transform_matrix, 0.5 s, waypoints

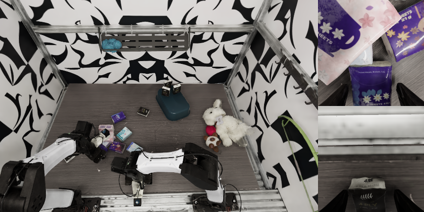R 100 32 20, 2 0 -100, 0 100 0, 66. L 243 249 24, 19 -18 -96, -65 -76 1, 72. Camera -117 -31 879, 61 -4 -79, -4 -100 2
right matrix: -1.000 0.004 0.021 0.100 0.004 1.000 -0.004 0.032 -0.021 -0.004 -1.000 0.020; gripper: 0.066
left matrix: 0.739 -0.645 0.195 0.243 -0.619 -0.764 -0.182 0.249 0.266 0.014 -0.964 0.024; gripper: 0.072

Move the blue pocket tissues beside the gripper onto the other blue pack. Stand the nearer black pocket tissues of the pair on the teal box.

right matrix: -1.000 0.021 0.021 0.099 0.021 1.000 -0.003 0.029 -0.021 -0.002 -1.000 0.015; gripper: 0.049
left matrix: 0.742 -0.638 0.205 0.245 -0.617 -0.770 -0.164 0.249 0.262 -0.005 -0.965 0.018; gripper: 0.054
